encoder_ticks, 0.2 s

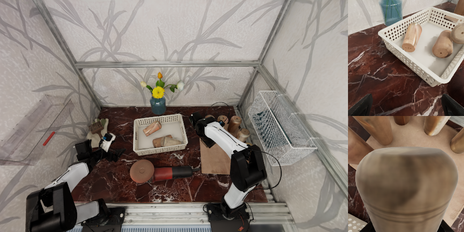R joints 21 98 78 -62 29 79, 344 -262 142, 28 -41 -87, -86 -50 -4, 62. L joints 17 75 30 2 46 33, 329 274 127, 68 -56 -47, -63 -78 1, 95. Camera -91 -45 878, 64 -1 -76, -4 -100 -1
2283,3168,2932,1339,2376,2951,62,2239,2903,2393,2066,2571,2428,95

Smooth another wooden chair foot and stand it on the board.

2269,3153,2889,1461,2528,2937,22,2239,2903,2393,2066,2571,2428,95
